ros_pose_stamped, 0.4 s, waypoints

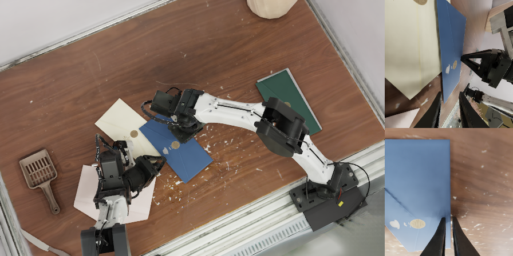R 322 -18 16, 1 -1 -100, 25 -97 1, 13. L 265 100 43, 19 -80 -57, 14 -55 82, 32. Camera -50 149 1398, 26 -13 -96, -43 -90 0
right_pose: {position: {x: 0.3219, y: -0.0175, z: 0.0157}, orientation: {x: 0.992, y: 0.127, z: 0.006, w: 0.006}}
right_gripper: {position: 0.0130}
left_pose: {position: {x: 0.2648, y: 0.1005, z: 0.0426}, orientation: {x: 0.879, y: 0.107, z: 0.053, w: 0.462}}
left_gripper: {position: 0.0325}

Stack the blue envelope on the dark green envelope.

right_pose: {position: {x: 0.3215, y: -0.0200, z: 0.0104}, orientation: {x: 0.991, y: 0.131, z: 0.004, w: 0.006}}
right_gripper: {position: 0.0000}
left_pose: {position: {x: 0.2702, y: 0.0945, z: 0.0364}, orientation: {x: 0.880, y: 0.112, z: 0.057, w: 0.457}}
left_gripper: {position: 0.0335}
